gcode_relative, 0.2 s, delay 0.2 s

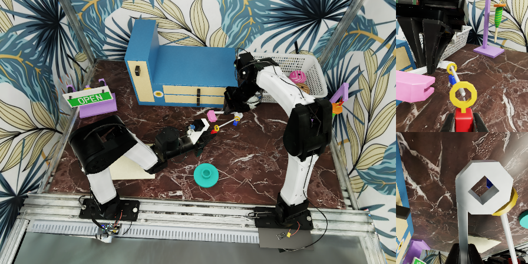R 355 -94 137, -3 41 -91, -94 -33 -12, 7. L 262 -43 126, 51 -85 -11, -86 -51 -3, 15. Camera -173 6 848, 52 0 -86, 4 -100 2

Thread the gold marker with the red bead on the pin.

T1 G91 G1 X0.0 Y0.0 Z0.0 A0.0 B0.0 C0.0 S0.0
T2 G91 G1 X3.3 Y-4.0 Z-2.4 A0.0 B0.0 C0.0 S0.0
